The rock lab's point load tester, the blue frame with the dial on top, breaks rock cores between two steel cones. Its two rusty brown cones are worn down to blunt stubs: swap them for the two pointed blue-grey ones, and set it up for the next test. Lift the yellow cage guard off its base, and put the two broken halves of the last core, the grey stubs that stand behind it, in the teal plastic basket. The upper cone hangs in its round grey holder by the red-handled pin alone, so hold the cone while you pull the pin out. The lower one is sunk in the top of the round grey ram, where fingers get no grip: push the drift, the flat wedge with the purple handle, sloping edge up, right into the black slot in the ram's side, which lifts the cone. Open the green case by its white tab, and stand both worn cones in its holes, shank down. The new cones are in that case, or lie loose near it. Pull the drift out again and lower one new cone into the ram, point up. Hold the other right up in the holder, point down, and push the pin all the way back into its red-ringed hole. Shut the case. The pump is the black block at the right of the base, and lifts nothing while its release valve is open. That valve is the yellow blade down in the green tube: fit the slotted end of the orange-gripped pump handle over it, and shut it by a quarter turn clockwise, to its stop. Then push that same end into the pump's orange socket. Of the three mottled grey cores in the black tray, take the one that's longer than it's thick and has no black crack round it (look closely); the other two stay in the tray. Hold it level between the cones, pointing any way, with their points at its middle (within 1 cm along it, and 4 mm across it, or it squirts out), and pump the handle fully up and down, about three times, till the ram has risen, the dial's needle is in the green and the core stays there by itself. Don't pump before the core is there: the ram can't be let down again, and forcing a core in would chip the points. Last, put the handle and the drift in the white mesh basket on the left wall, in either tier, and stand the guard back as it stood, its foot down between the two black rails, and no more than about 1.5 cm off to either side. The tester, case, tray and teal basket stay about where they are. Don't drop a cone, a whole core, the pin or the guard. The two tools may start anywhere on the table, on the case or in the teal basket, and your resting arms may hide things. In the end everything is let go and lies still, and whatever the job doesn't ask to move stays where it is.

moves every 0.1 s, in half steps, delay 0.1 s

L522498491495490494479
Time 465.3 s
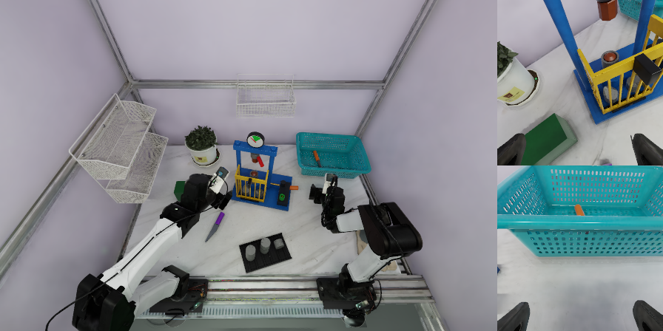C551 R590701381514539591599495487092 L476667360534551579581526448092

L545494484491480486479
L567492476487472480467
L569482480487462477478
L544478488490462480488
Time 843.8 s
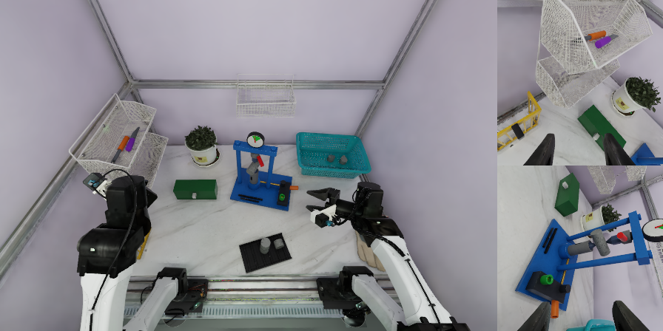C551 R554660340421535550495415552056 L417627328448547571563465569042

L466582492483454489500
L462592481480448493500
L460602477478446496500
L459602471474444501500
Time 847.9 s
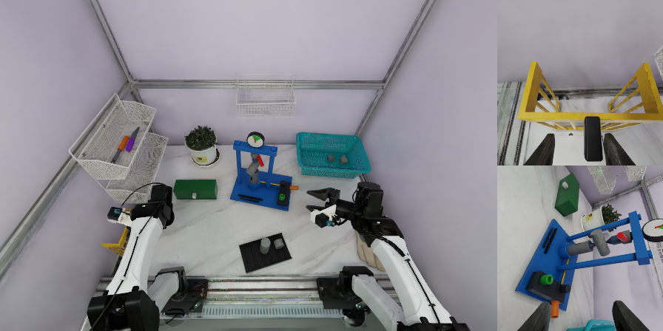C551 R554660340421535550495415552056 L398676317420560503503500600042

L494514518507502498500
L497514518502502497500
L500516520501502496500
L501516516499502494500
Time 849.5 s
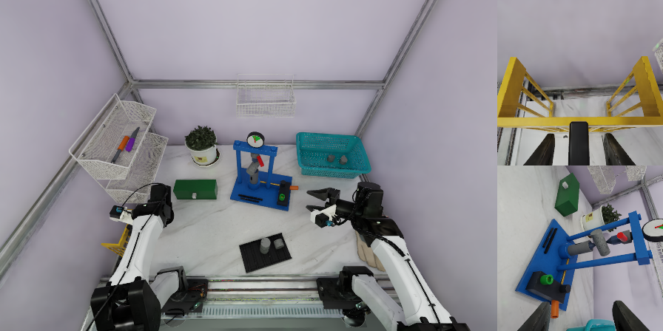C551 R554660340421535550495415552056 L396680320421561503505501600042

L500498497500498500460
L500498497500498500460
L498498499500498500478
L500500500500500500487
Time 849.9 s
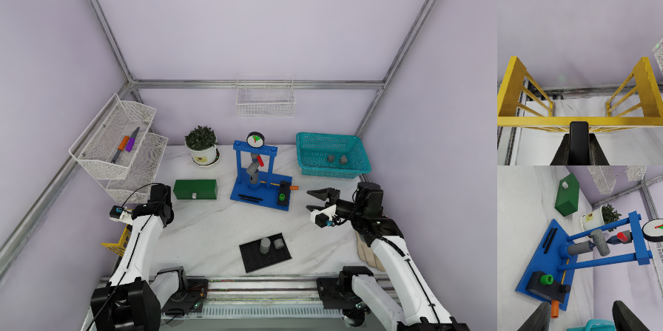C551 R554660340421535550495415552056 L396679320421561503505501600013

L500500500500500500487
L500498500500500500487
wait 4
L505470496507500500490
L510442490513500503490
L520422487513506503490
L527416488510512503490
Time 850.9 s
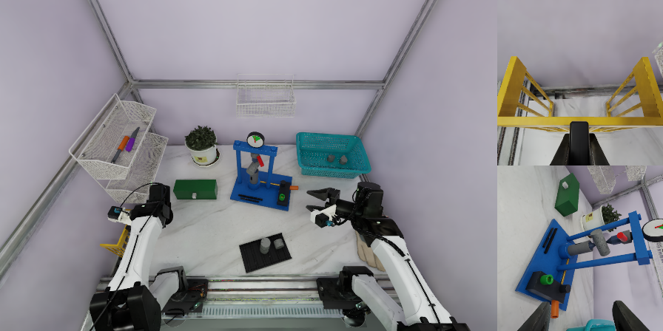C551 R554660340421535550495415552056 L397676319421562504505499600014

L540438488503528502490
L549462485498540503490
L553476483496548505490
L554484486495552504490
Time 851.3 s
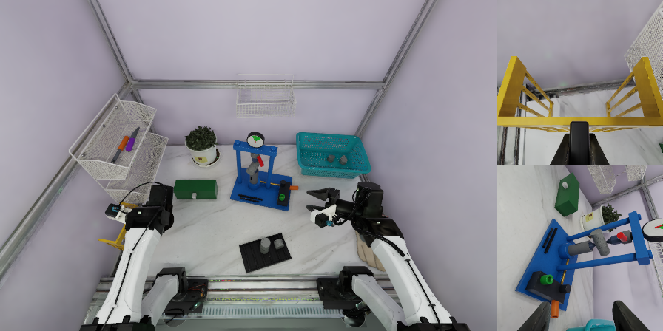C551 R554660340421535550495415552056 L404666318423561520520492598014

L553494490491552506490
L552498495491552506490
L553500500491552506490
L550496501494552505490
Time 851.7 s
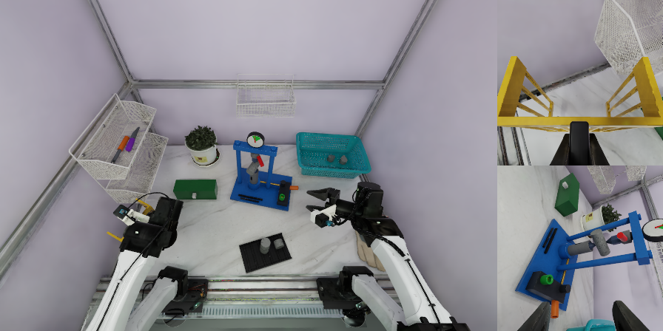C551 R554660340421535550495415552056 L413664317432560542547492588014

L549494505495552506490
L551492509495552506490
L552490515498552506490
L554486519499552504490
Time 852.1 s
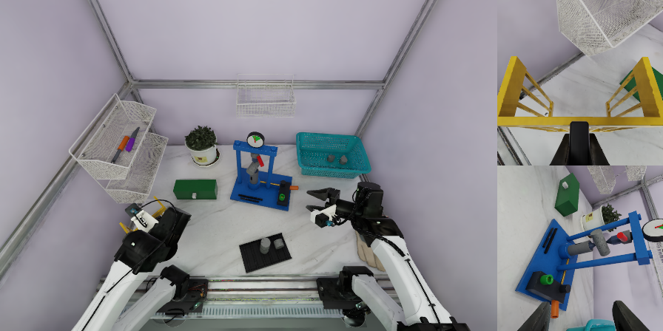C551 R554660340421535550495415552056 L422663317445560558570494571014

L555482520502552504490
L561478526503554502490
L571474532504556501490
L578470537508556499490
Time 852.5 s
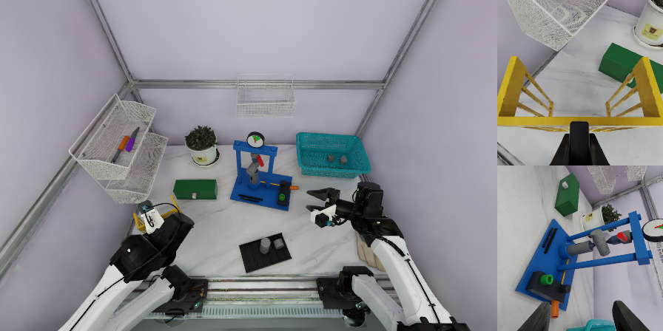C551 R554660340421535550495415552056 L430663319461561569586498551014

L590476544504556501490
L596478549502554501490
L584482544502542501490
L592480545503542500490
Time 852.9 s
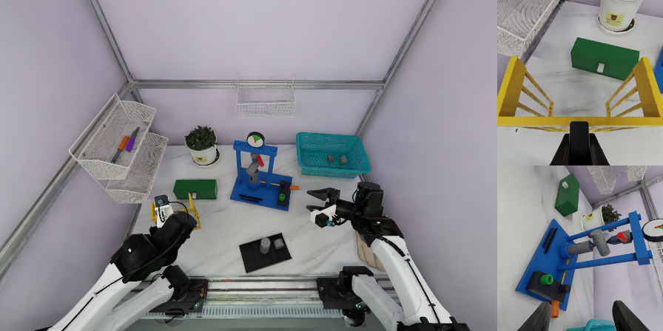C551 R554660340421535550495415552056 L440663323477563575596502528014

L599472545508542496490
L598468543510540493490
L603464543513538490490
L607462544513538487490
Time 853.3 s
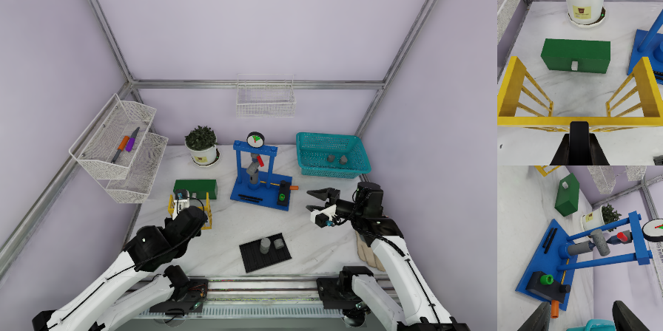C551 R554660340421535550495415552056 L451664328490565575599506509014

L601460542513536487490
L606460546513534487490
L609460546514534485490
L604460542514530485490
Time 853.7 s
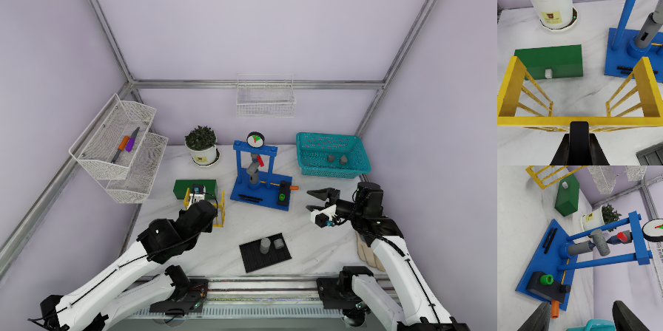C551 R554660340421535550495415552056 L463663332501566575600506493014

L606460543515524484490
L609456546516522482490
L600456541516516482490
L600456544517512481490
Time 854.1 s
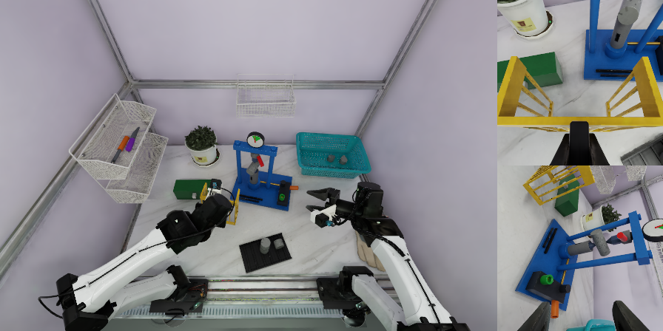C551 R554660340421535550495415552056 L474665336508567574598507484014

L604458545516510479490
L593458543515506481490
L589462551515504481490
L587464557516502479490
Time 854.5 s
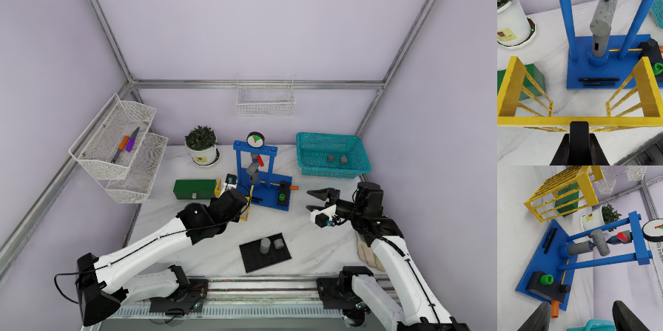C551 R554660340421535550495415552056 L487665342512567574597506478014

L580472566516502479490
L572480570516502479490
L558480569516502479490
L548478572517502481490
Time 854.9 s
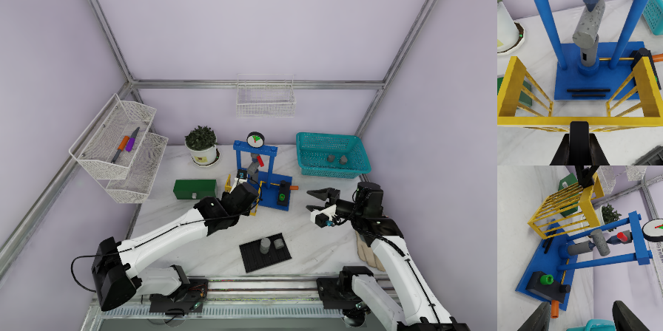C551 R554660340421535550495415552056 L495668349513566574598504478014

L545476572517504481490
L545476570516504482490
L542472557516506482490
L541470549516506482490
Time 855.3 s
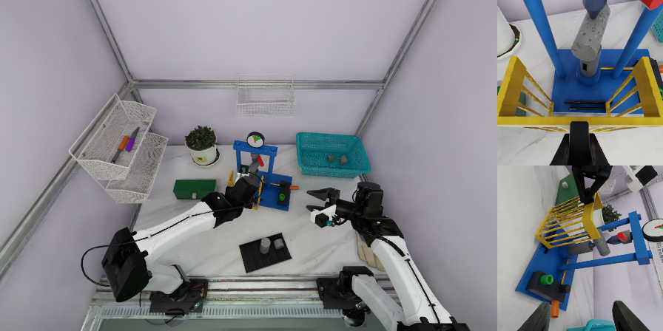C551 R554660340421535550495415552056 L497672358513565575598503480014

L537468544518506483490
L536472542517504485490
L534474538514504488490
L532476534513504487490
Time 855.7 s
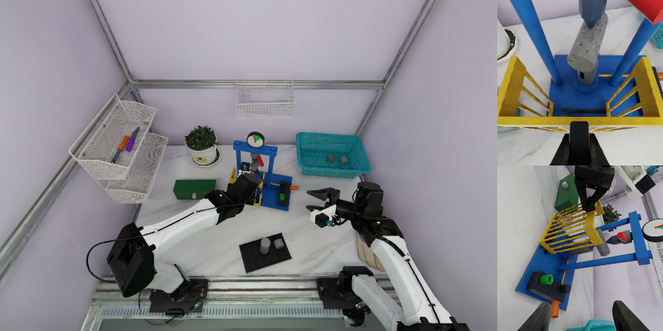C551 R554660340421535550495415552056 L499673361515564575598502479014

L530476533513504487490
L528478532513504487490
L528480532513504490490
L528478526513504490490
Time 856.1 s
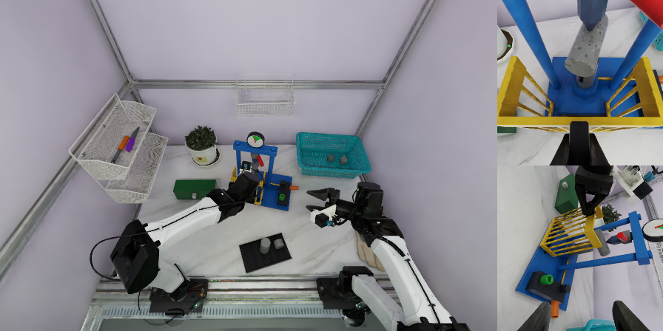C551 R554660340421535550495415552056 L500674364516563576598501479014

L526478522510504490490
L524478518510504490490
L522478517510504490490
L522478517510502490490
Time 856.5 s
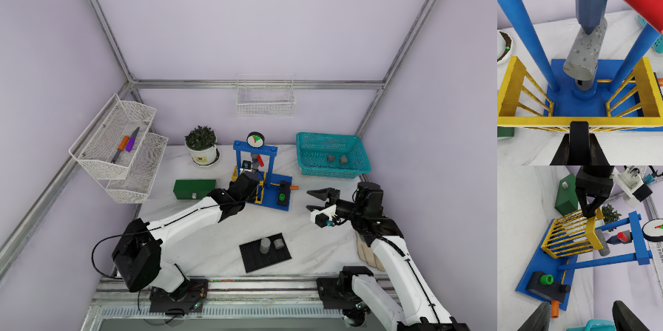C551 R554660340421535550495415552056 L500674365516563576598500479014

L522478517509502492490
L519478515509502492490
L516476512509502492490
L511480509508502493490
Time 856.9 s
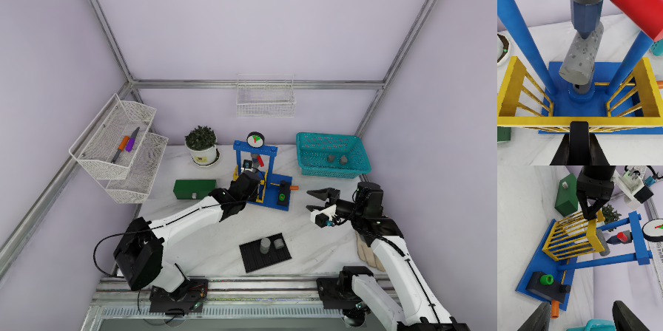C551 R554660340421535550495415552056 L502673366518561577598499478014

L508484506505500496490
L503490502
L502494501
hold
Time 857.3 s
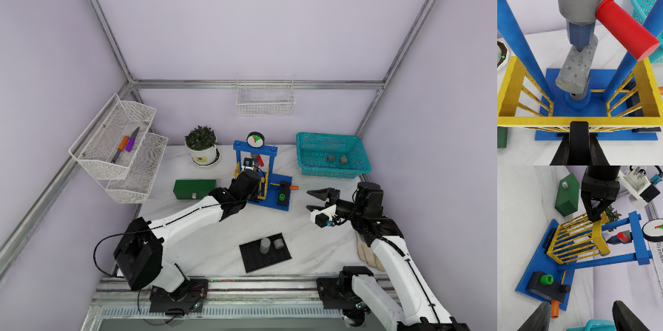C551 R554660340421535550495415552056 L503671367520558579597497477014

L498504499
L498504499
L498504499
L498502499
L496502499
L496502499
L496502499
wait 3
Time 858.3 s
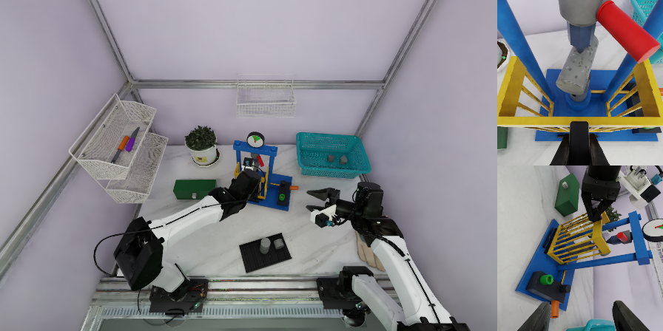C551 R554660340421535550495415552056 L503671367519558579597497478014

hold
L497502498
L497504498
L498510499496500502490
L500518500
L502522501495500504490
L503526502495502504490
L503524500495502504490
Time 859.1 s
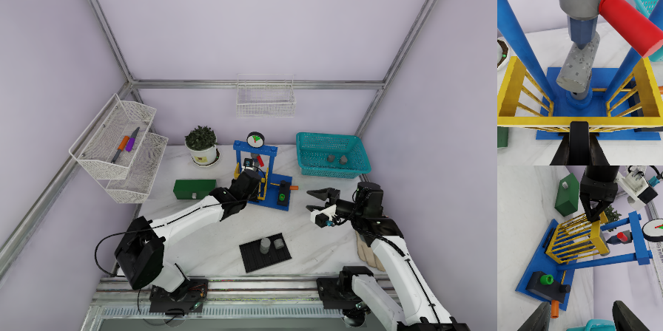C551 R554660340421535550495415552056 L503673367518560578598499478014

L503522500495502504490
L503522500495502504490
L503524500495502504490
L503518500
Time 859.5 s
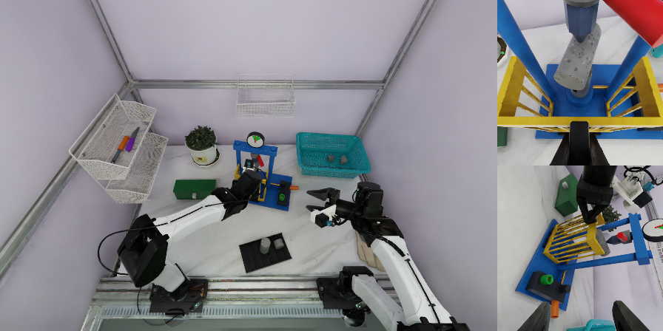C551 R554660340421535550495415552056 L503675367517561577598500478014

L503514500
L501512498
L501512498
L501510498
L501510498
L501510498
L501510498
L501508498
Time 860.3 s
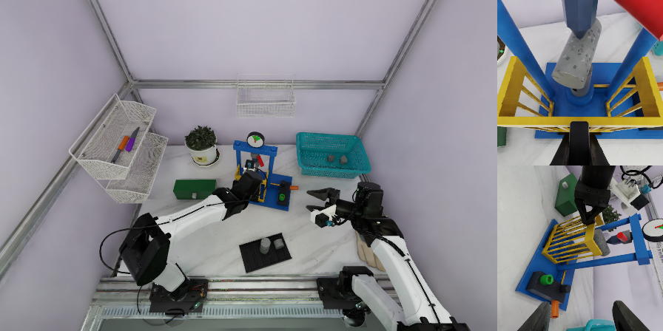C551 R554660340421535550495415552056 L503676368517562577598500478014

L500506497
L500504497
L500504497
L500504497
L500504497
L500504497
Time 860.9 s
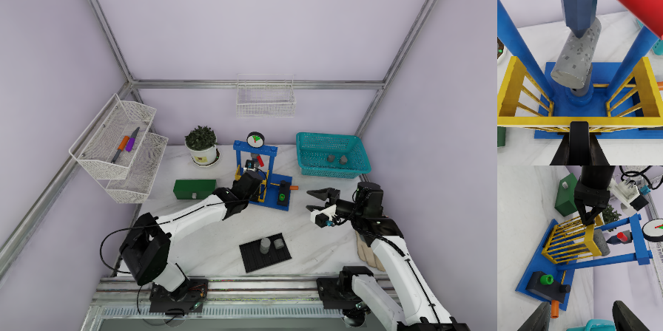C551 R554660340421535550495415552056 L503676368517562577597500478014

L500504497
L500504497
L500504497
L500504497
L500504497499500502539
L500504497499500502539
L498504499499498502530
L497504500
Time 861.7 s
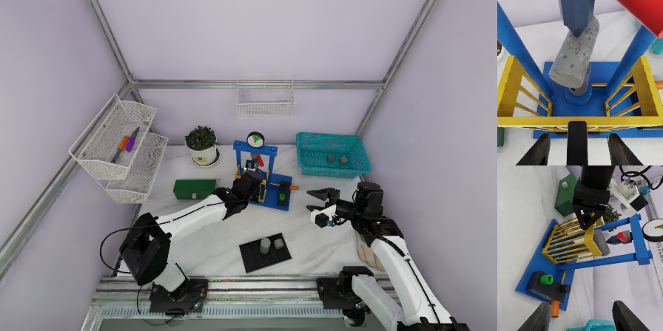C551 R554660340421535550495415552056 L504676368518562576597500477051

L497502500
hold
hold
L491460476505498496500
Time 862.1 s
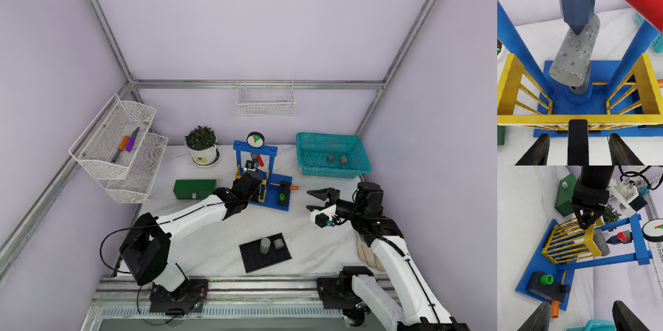C551 R554660340421535550495415552056 L504677367518563576597500477051

L483420449509498492500
L478402430510498490500
L474400422510498490500
L479446449502496497500
